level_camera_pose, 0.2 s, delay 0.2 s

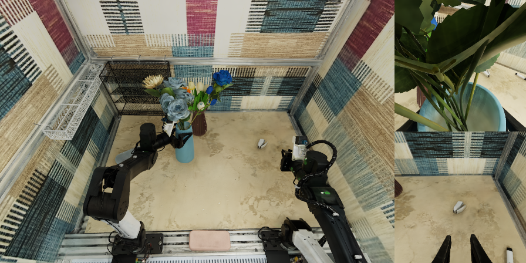R 371 651 409, 1 42 91, 100 0 -2, 24. L -59 657 535, 80 12 59, 60 -13 -79, 77. Camera 884, 0 78 62, 100 0 0
R593663352501542591600500498024 L485664384580512559560487421077

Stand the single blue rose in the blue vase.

L486653384581501559559498419035
